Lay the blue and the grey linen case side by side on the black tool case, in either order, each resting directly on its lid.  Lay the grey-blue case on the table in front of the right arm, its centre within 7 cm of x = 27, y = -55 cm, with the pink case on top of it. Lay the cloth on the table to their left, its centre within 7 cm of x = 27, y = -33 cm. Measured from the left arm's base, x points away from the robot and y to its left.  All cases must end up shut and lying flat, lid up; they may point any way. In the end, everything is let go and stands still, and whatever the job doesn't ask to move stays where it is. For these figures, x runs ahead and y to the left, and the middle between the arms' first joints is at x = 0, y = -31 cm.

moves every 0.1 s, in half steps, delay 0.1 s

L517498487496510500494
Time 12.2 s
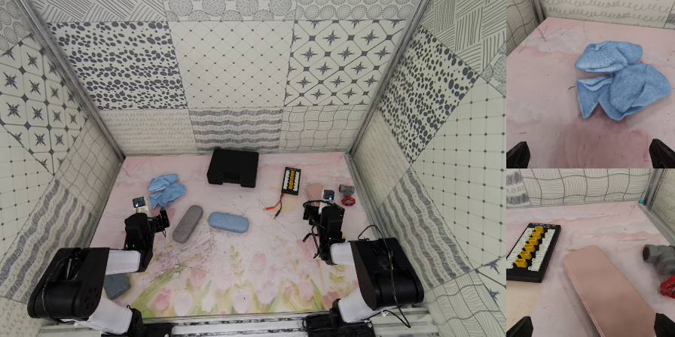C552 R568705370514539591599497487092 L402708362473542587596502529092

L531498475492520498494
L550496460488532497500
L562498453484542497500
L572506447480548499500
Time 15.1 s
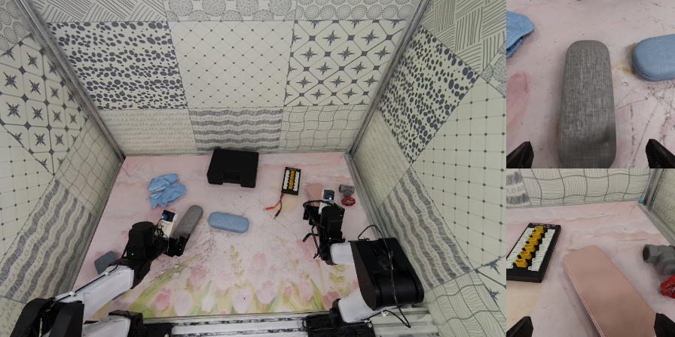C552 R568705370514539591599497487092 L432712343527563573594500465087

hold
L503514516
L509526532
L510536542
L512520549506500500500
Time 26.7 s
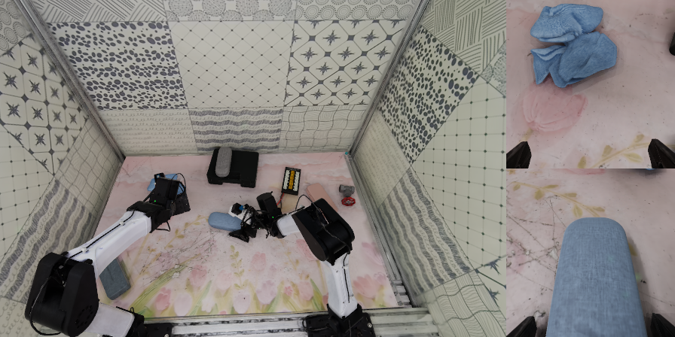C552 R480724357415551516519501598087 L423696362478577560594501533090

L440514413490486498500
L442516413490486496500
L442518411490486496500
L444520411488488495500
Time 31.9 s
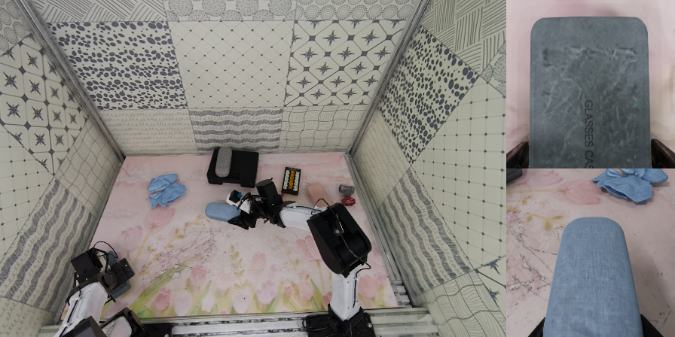C552 R480706359416552515520503598061 L380726307469588535576501564090

R513422557504544500490 L496498504
R513424569506554502490
R512420583508560504490
R510418595512562505490
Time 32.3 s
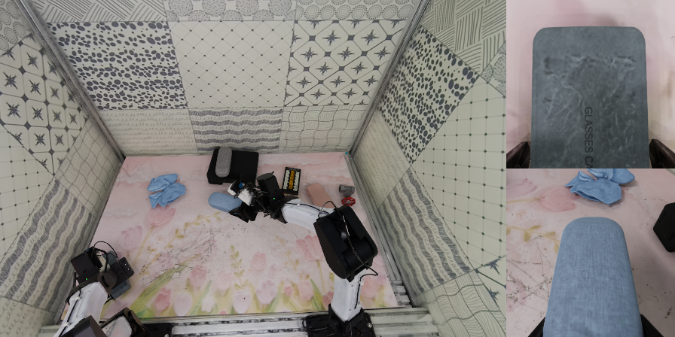C552 R483701366422555528537504593061 L379726307468588536576501565090

R507416600514564507490
R509418605514564507490
R513428605512566507490
R515440605510566504490
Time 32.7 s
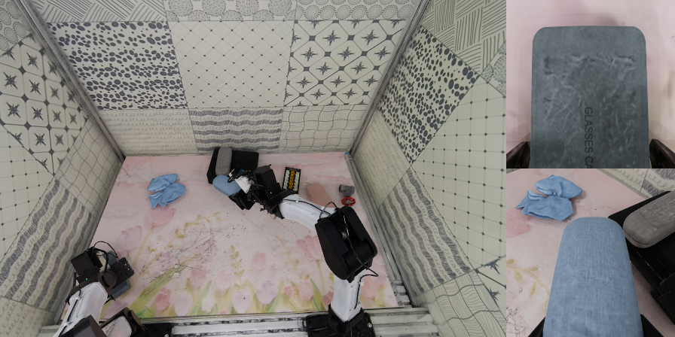C552 R484694378433555550560502580061 L379726307469588536576501565090

R517454603508566502490
R520460599506566502490
R522456597506566502490
R524454595508566502490
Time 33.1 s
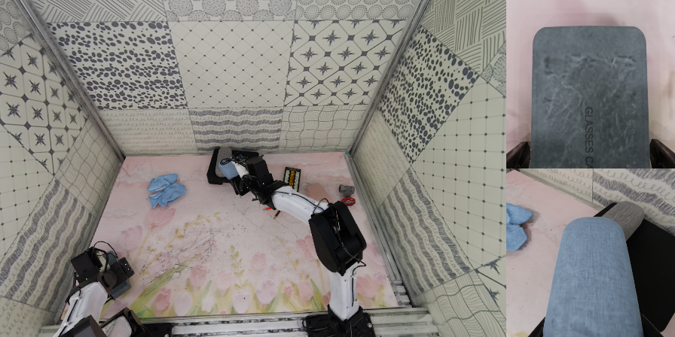C552 R485690392450555567580500560061 L379726307468588536576501565090

R526454591508568502490
R528464583508568502490
R529472575508568502490
R529482567508568502490
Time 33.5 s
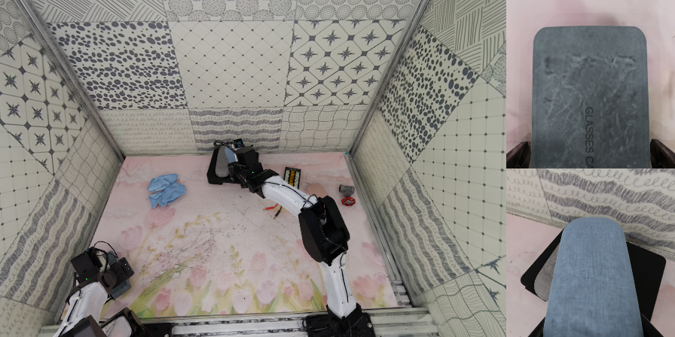C552 R486687406471554579594499535061 L379726307468588536576501565090

R529488561508568502490
R529500557508560500490
R532510553508554500490
R532532545508540500490
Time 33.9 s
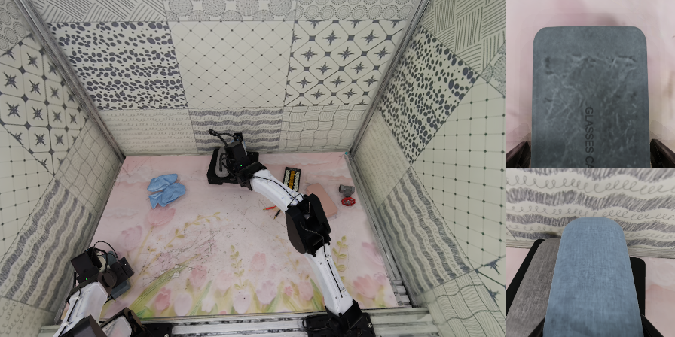C552 R487689415492554584600499510061 L379726307468588536576501565090

R530544539508528500490
R525528527508518500490
R517518525512514503490
R517506525516514505490
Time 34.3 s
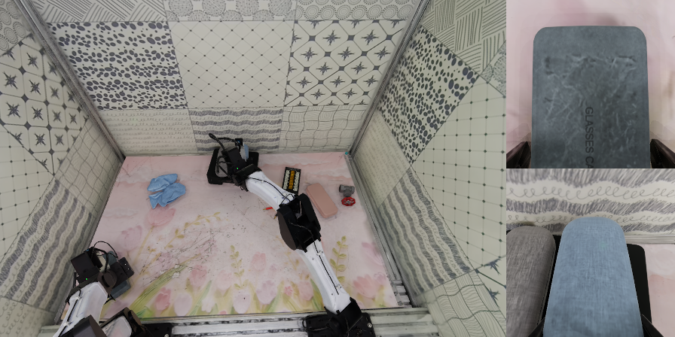C552 R489701418501558582600496502061 L379726307468588536576501565090

R515506525518514507490
R515512523516512505490
R515514521514512505490
R515508519514512505490
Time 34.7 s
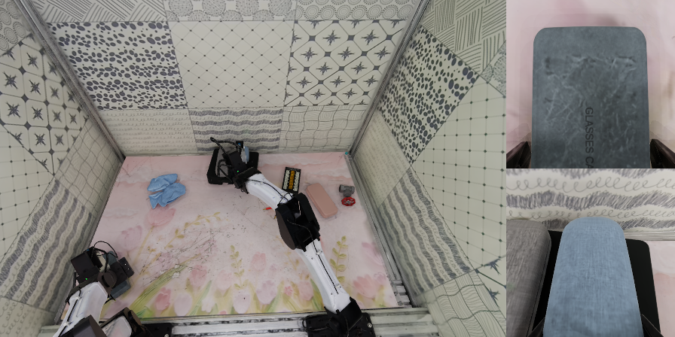C552 R489705419501557582600497501061 L379726307468588536576501565090

R513500519516512505490
R511496519516512505490
R511496519516512505490
R513498517514512503490
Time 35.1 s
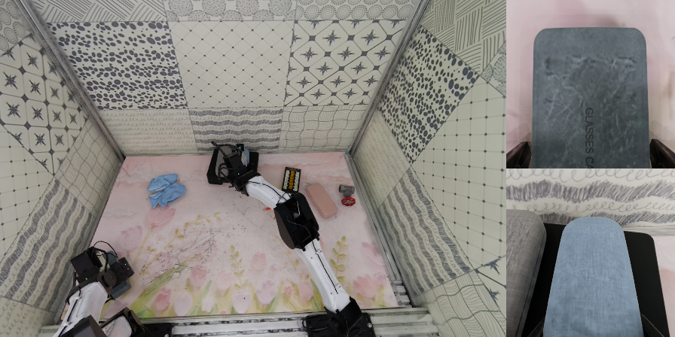C552 R489708419501556583600497501061 L379726307468588536576501565090

R513502515512512503490
R513500513512512503490
R516498511510510502490
R516498511510510500490
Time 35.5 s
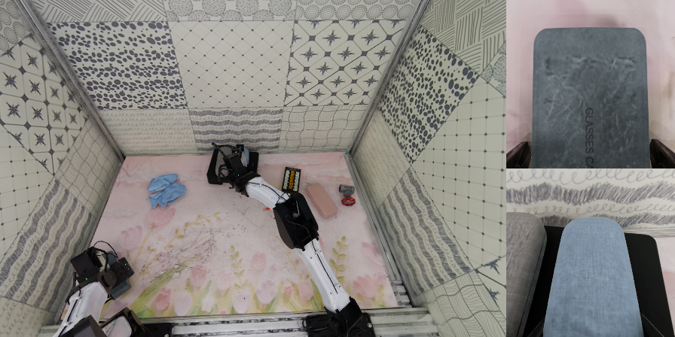C552 R489709420501555584600498500061 L379726307468588536576501565090

R516498509508510500490
R516496509508510500490
R516498509508510500490
R516496509506510500490
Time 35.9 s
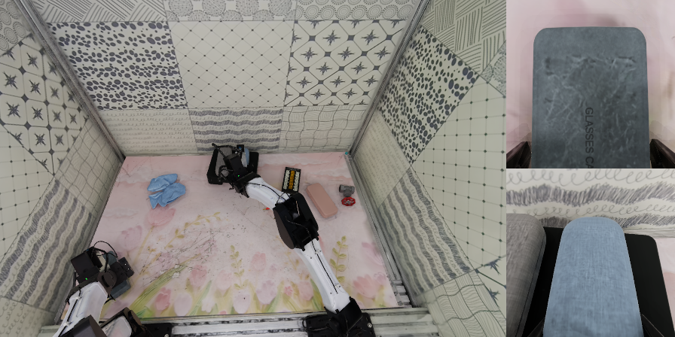C552 R489709420501553584600499500061 L379726307468588536576501565090

R512496507506508500490
R508494506504506500490
R504494504
R500494502
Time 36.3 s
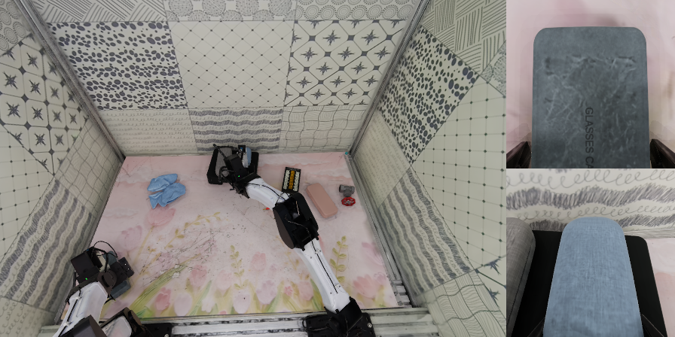C552 R491710421505552585600498496061 L379726307468588536576501565090

R498494502
R496494502
R496494502
R496494502
R496494502
R496494502
R496494502
R496494502
R496494502
R498494502
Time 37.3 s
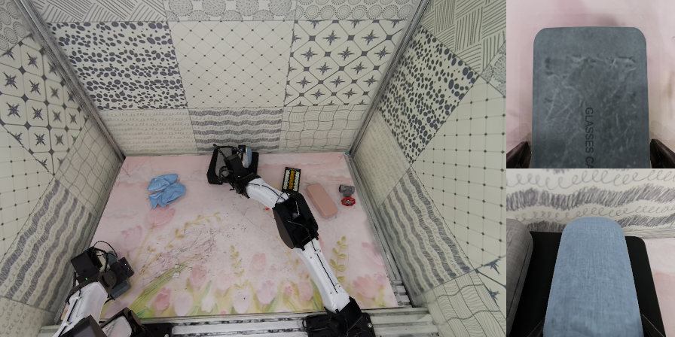C552 R491709421505552586600498495061 L379726307468588536576501565090

R498496500
hold
hold
hold
R498496500500498500521 L500500500500500500460
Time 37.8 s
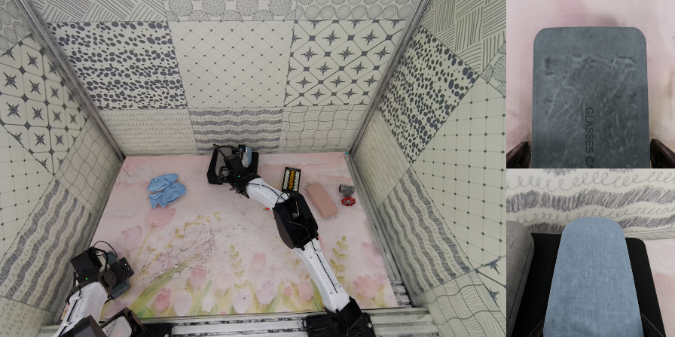C552 R491709421505551586600498495061 L379726307468588536576501565090

R498496500500498500521 L500498500500500500460
R498496500500498500519 L500498500500500500460
L500498500500498500460
R500476494 L500476500502500500460
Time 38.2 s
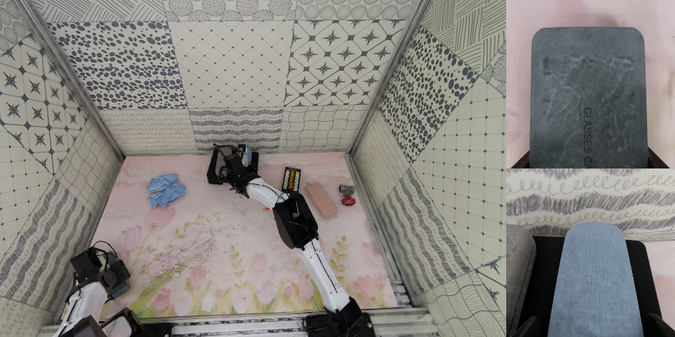C552 R491709422505550586600499495081 L379726307468588536576501565067

R500454492 L500452500502500500460
R501426488 L506426502
R501400486 L512416505
R509382482 L542436502498512498490
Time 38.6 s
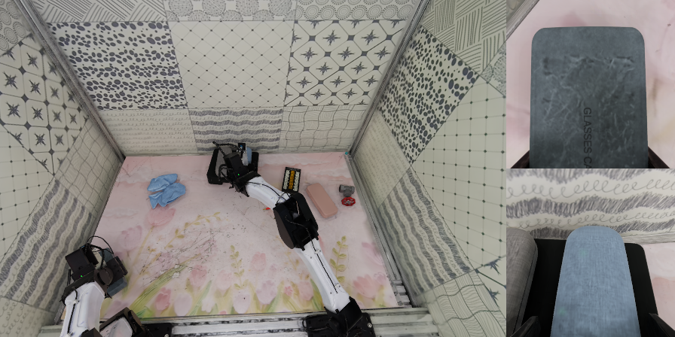C552 R491706422505551586600499495081 L379717308467587538576501564067

R515374479 L568458497494522496490
R538402466490496500510 L586484496492530494490
R558434457480490497510 L588496496492530496490
R574474449472486497506 L584500500494528498490
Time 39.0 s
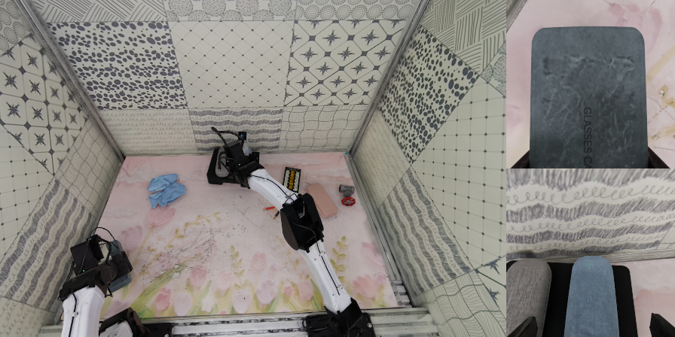C552 R492689420503550586600501496088 L389709310474587542585501552067

R590508448468486495500 L582498504498526500490
R590528448466484494500 L578496504500524500490
R581534444466482494500 L576496505502522500490
R573528443468480495500 L574496507502520500490
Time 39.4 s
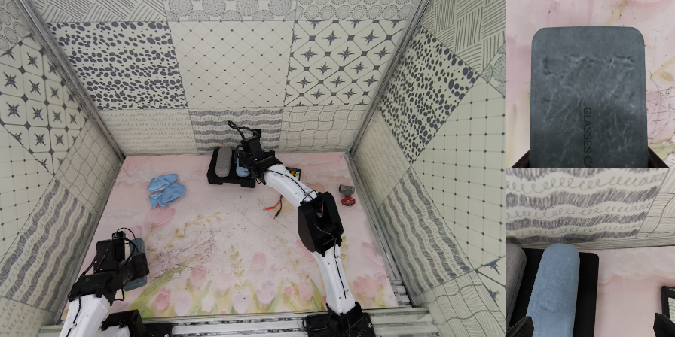C552 R506688415500560580600500499091 L405709312484587546595500532067

R571522441468478497500 L572494511502520500490
R573518441470478497500 L571492515502520500490
R575520439470478497500 L571490517504520500490
R575522437468478495500 L575490519506522500490
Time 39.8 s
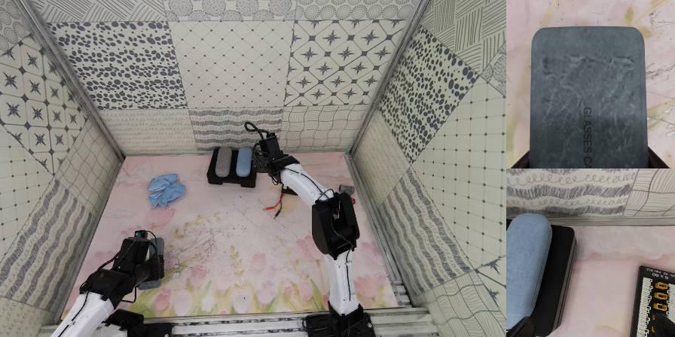C552 R519691410496570571600500506091 L419709312493588546599501514067

R573524435468478495500 L577488523508522500490
R571526433466478494500 L579486528508522498490
R573528429466478494500 L581484532510522498490
R573528429466478494500 L583484532510524496490
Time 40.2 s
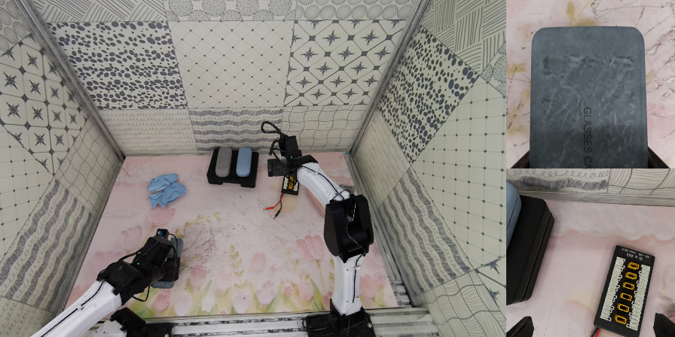C552 R533693405494578562599499511091 L432709313500589545600502496067

R573528425466476494500 L587484532510526496490
R571528425466476494500 L589482532510528494490
R570528423466476494500 L591482530510528494490
R568526423464476494500 L593482530510530492490
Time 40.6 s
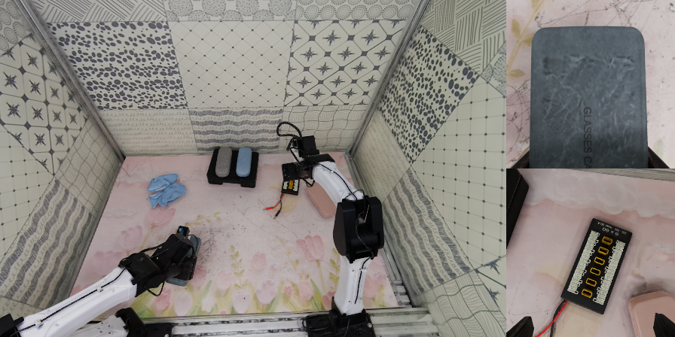C552 R546696399492585552598498518091 L445709316507590543598502480067

R568526421464476494500 L597484526508534494490
R570524421464476494500 L597486524508536494490
R570522423466476494500 L601486523506536494490
R567522427466476494500 L601486521506538492490
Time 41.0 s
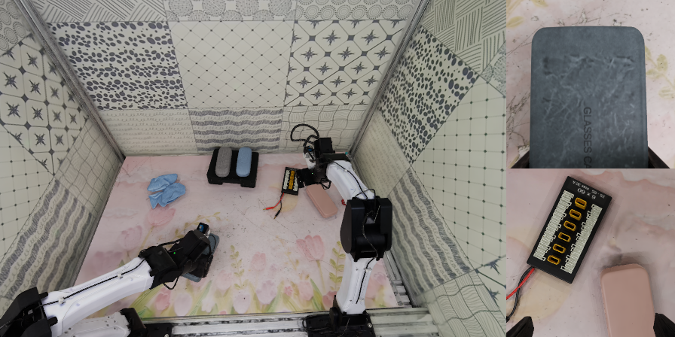C552 R559700392493592539597497524091 L459709319514589543593503464067

R565522429468478495500 L601488521504538492490
R557538436468478497500 L601488519504540492490
R551558440466478496500 L603488517504540492490
R528576453470482499500 L605488515504540492490
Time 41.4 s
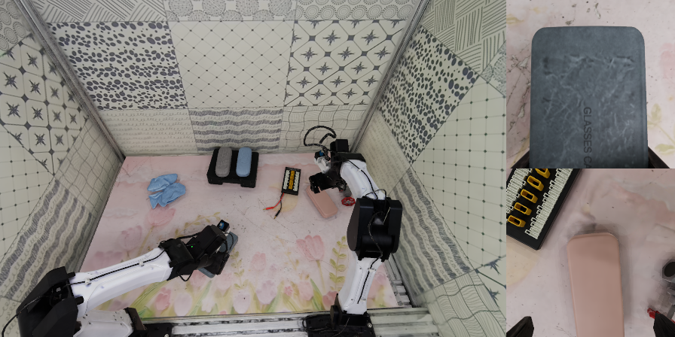C552 R572702387495595530595495531091 L473708322522589539585502448067

R510586464476486503500 L604488513504540494490
R495566468482488503500 L604488513504542494490
R491546470484492503500 L604488513502542494490
R491530472486494505500 L602490511502542494490
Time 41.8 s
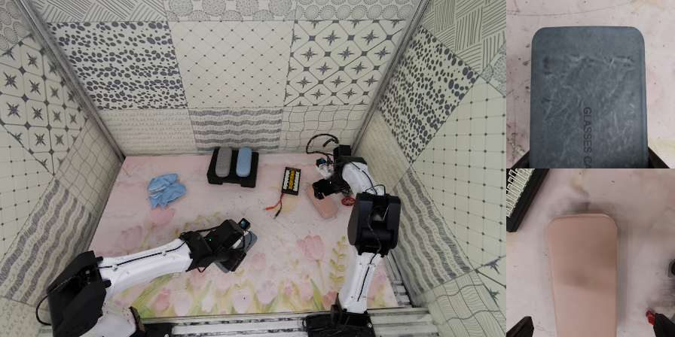C552 R576710385495597524593496536091 L488707324529589535574502433067

R491526474488494505500 L602492509502542494490
R491526472486496505500 L600494505500542494490
R491526472486496505500 L598496504500544496490
R491524472486496505500 L596496502498544496490
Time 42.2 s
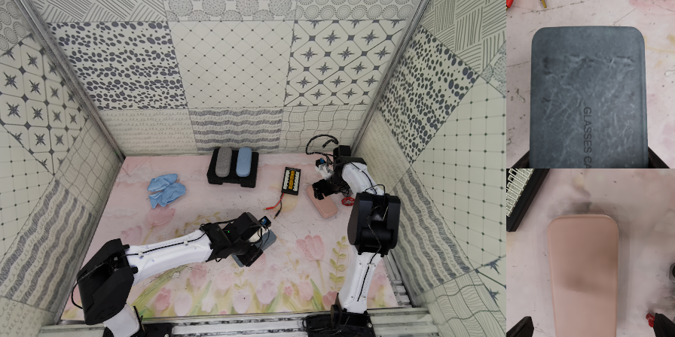C552 R576711385495597524593496537091 L503706327537588530560502420067

R493520474488498503500 L594498500498544498490
R495510480492498504500 L592500496498544498490
R498504490 L592500494498544500490
R500500496 L590502492496544500490
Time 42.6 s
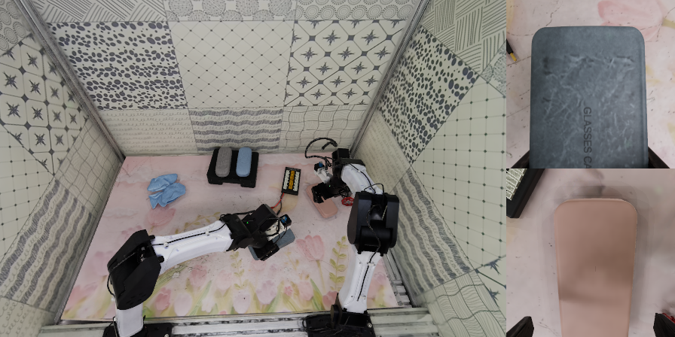C552 R575714382493598518592499538091 L518705330542588523544502410067

L590502492496544500490
L587508490496546500490
L585516488494548502490
L577536485494546502490
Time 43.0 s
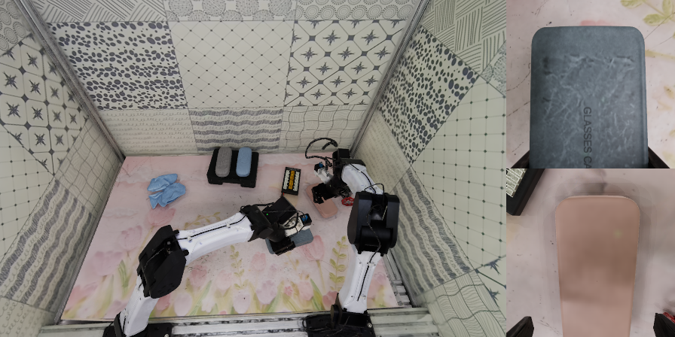C552 R575714382492598518592500538091 L534705333546587515527503404067

L565554483494542502490
L537550478492530504490
L521552477492520502490
L515546479494514500490
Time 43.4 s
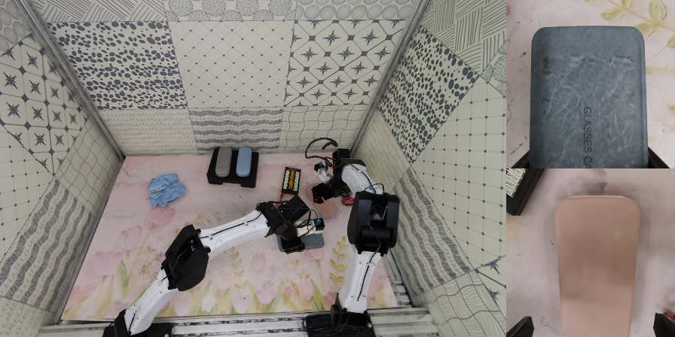C552 R575714382492598518592500538091 L543711334546588507511502401067

L517542483496510496490
L517548485496508496490
L515552485494508498490
L513548485494508498490
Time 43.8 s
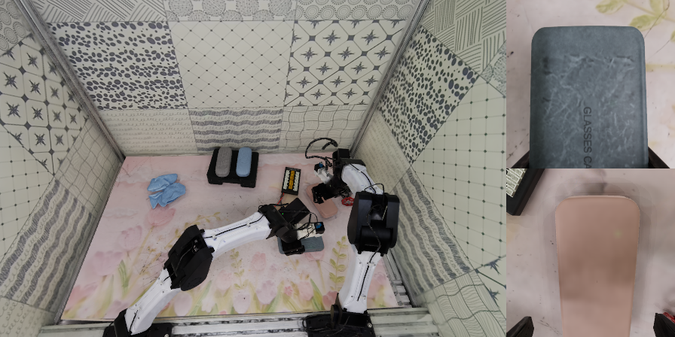C552 R575714382492598518592500538091 L543715333546589506509502400067

L513540485496506496490
L511536484496506496490
L511534486496506494490
L513530487496506494490
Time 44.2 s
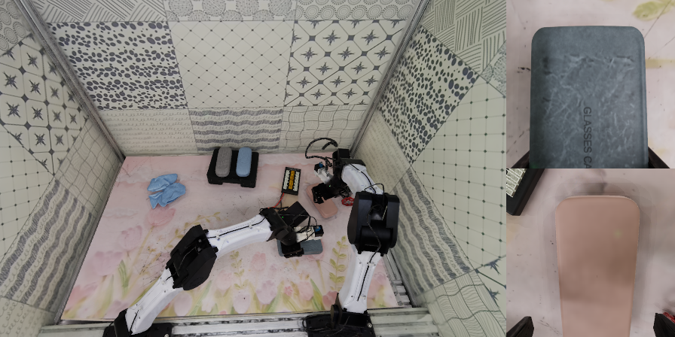C552 R575714382492598518592500538091 L543720333545589505509502400067

L513530487496506496490
L511526486496506496490
L511522486496506496490
L509520486496506496490
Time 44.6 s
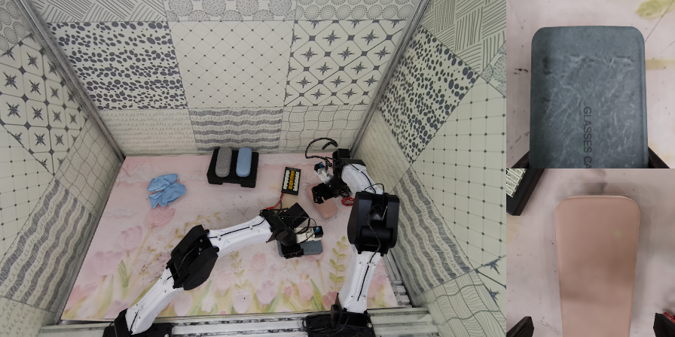C552 R575714382492598518592500538091 L544722333546589506509502400067

L509518486494506496490
L507520484494506498490
L507518484494506498490
L505518486496504498490
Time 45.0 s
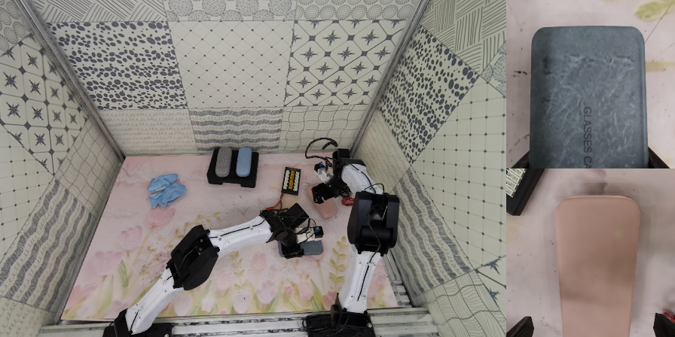C552 R575714382492598518592500538091 L544722333547588505508502400067

L502514490
L504506494
L506498498
L504496500
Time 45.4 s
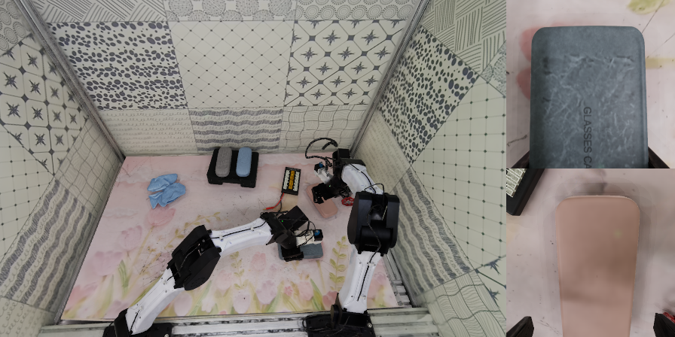C552 R575714382492598518592500538091 L544725331547588503506500400067

L502496502
hold
hold
hold
L500496502
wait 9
R500516506500502500500 L500496502500500500521
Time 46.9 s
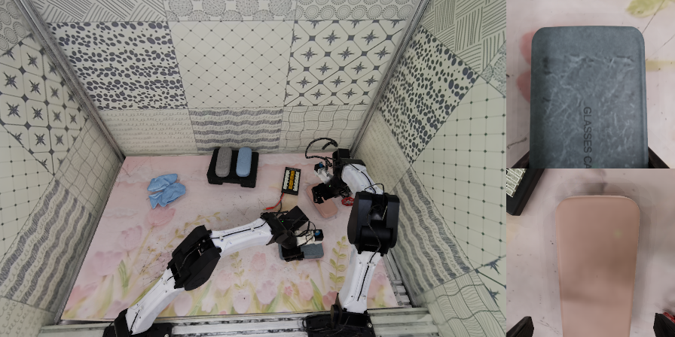C552 R575714382492598518592500538091 L545725331548588503506500400067

R499532514500504500500 L500496500500500500521
R497546518 L500498500500500500518
R495558520 L496502498
R493560520 L492480498
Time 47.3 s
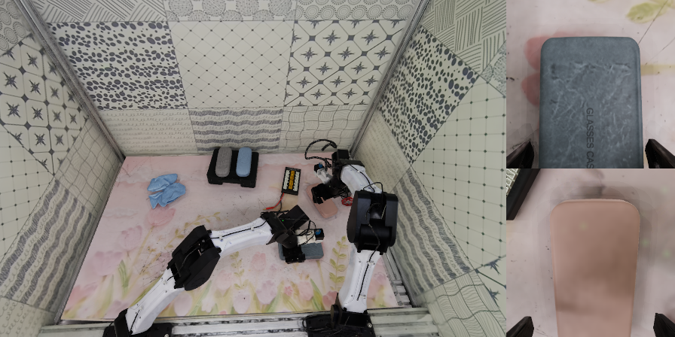C552 R575717383492598518592500538091 L545724331548587503506500400086

R493556520 L488458497
R495538518 L486430499
R493524512 L486404501
R494514510 L480384503
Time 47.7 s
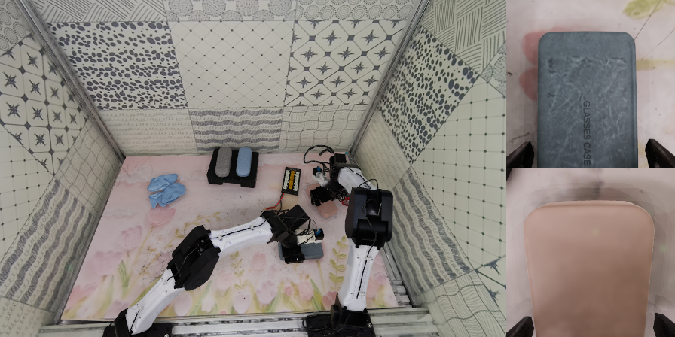C552 R575724385492598518593500537091 L544722331546589502506499400086

R494510506 L472374507
R494512504 L451388512502494498460
R494512504 L437408515500490500460
R494512502 L417438526498482504464
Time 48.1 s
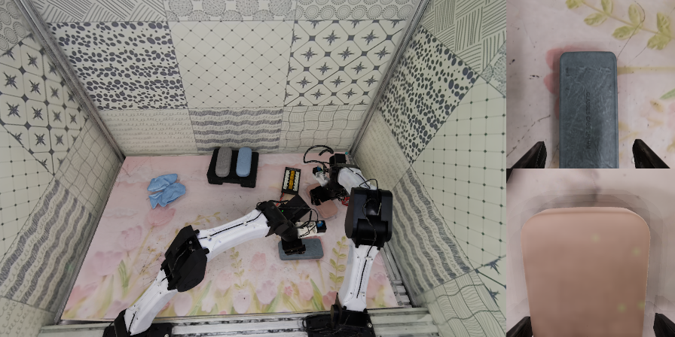C552 R575724385492598519593500537091 L542706331548588503507500400057

R496508500 L404464534498476506483
L400486536498472506491
L404492538500472506500
L412486542504472502500
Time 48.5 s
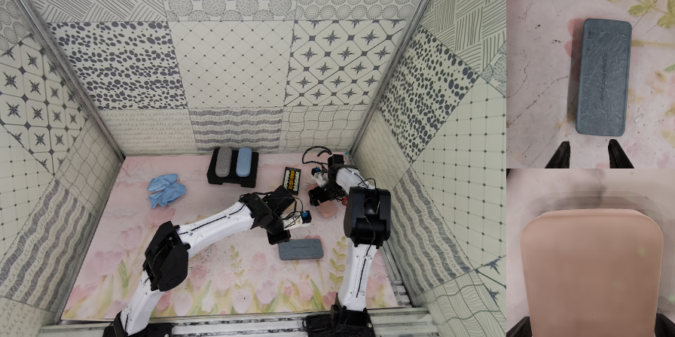C552 R574725385493598518593500537091 L528702335544589506516498401030

L418480546506472500500
L416480548506472498500
L414480548506470498500
L412482546506470500500
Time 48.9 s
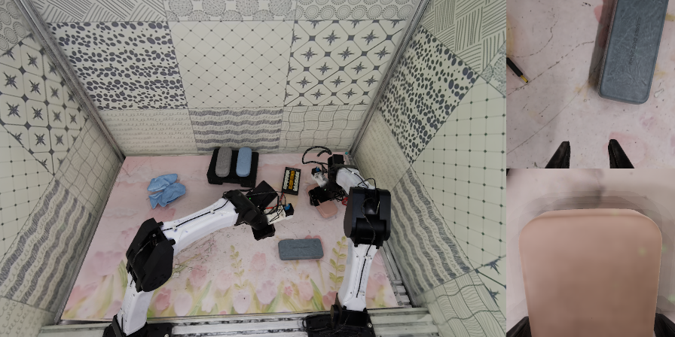C552 R574725386493598518593500537091 L515702340542590510529498404030

L414484544506472500500
L414484542506472500500
L412488542504472500500
L410488542504472502500
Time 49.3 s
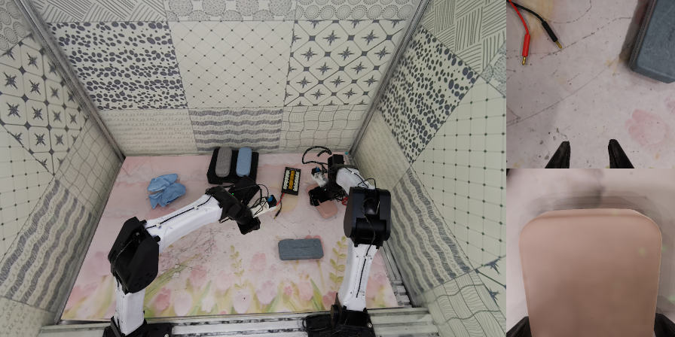C552 R574725386493598518593500537091 L502702346539591516541498409030

L410488542504472502500
L410490538504472502500
L408490536504472502500
L408490536504472502500
